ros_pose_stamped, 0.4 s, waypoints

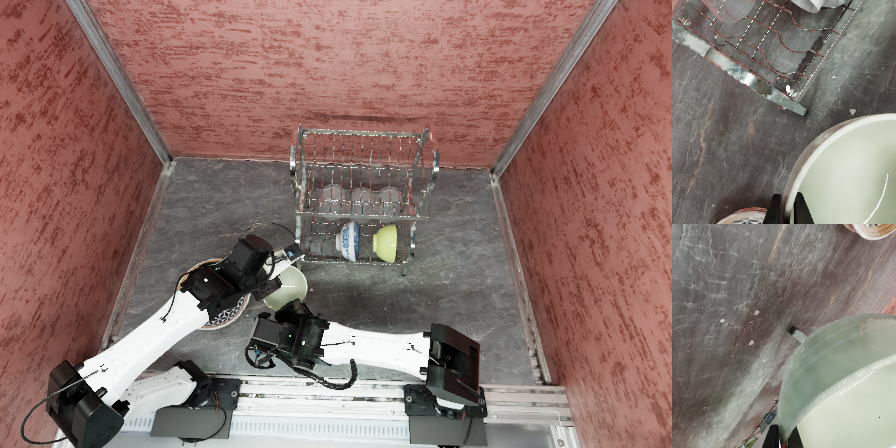R 183 66 139, 68 14 -72, 55 56 62, 5. L 265 128 182, 55 -28 -79, -76 -56 -33, 6. Camera -81 -11 991, 51 -1 -86, 3 -100 3
right_pose: {position: {x: 0.1835, y: 0.0665, z: 0.1394}, orientation: {x: 0.411, y: 0.832, z: 0.227, w: 0.294}}
right_gripper: {position: 0.0046}
left_pose: {position: {x: 0.2653, y: 0.1282, z: 0.1817}, orientation: {x: -0.821, y: 0.470, z: -0.325, w: 0.016}}
left_gripper: {position: 0.0064}

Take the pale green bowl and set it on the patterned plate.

right_pose: {position: {x: 0.1835, y: 0.0643, z: 0.1399}, orientation: {x: 0.409, y: 0.834, z: 0.218, w: 0.300}}
right_gripper: {position: 0.0215}
left_pose: {position: {x: 0.2633, y: 0.1262, z: 0.1817}, orientation: {x: -0.813, y: 0.480, z: -0.329, w: 0.012}}
left_gripper: {position: 0.0000}
